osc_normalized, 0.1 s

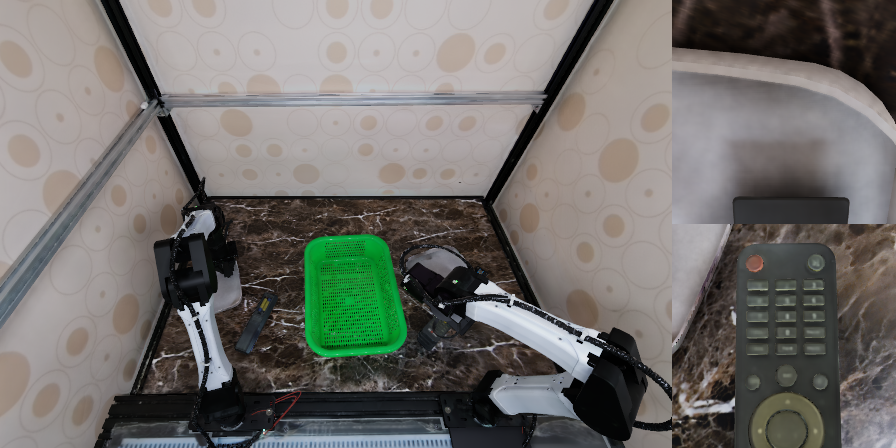R 209 -245 152, 38 -43 -82, -76 -64 -1, 73. L 407 407 27, -6 -1 -100, 34 -94 -1, 27. Camera -129 65 881, 65 -1 -76, -1 -100 1

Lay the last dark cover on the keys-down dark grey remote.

[0.000, 0.000, 0.000, 0.000, 0.000, 0.000, -0.56, -0.063, -0.063, 0.032, 0.001, -0.016, -0.073, 0.53]
